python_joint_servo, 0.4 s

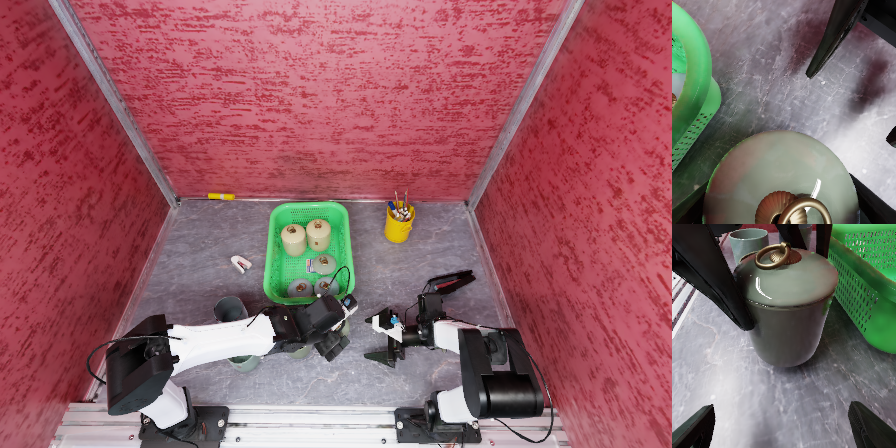R joints 1 86 23 -13 -66 -74, 196 -151 60, 7 91 -41, 100 -9 -2, 88. L joints -62 96 61 -22 -7 -8, 207 -52 94, 35 -42 -84, -79 -61 -3, 81. Camera -96 -51 923, 62 0 -78, 1 -100 1
right.servo_j([0.017, 1.504, 0.393, -0.220, -1.156, -1.289])
right.gripper.move(0.088)
left.servo_j([-1.090, 1.677, 1.062, -0.385, -0.121, -0.135])
left.gripper.move(0.081)

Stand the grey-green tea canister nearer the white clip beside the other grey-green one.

right.gripper.move(0.089)
left.servo_j([-1.081, 1.713, 1.019, -0.245, -0.076, -0.113])
left.gripper.move(0.040)
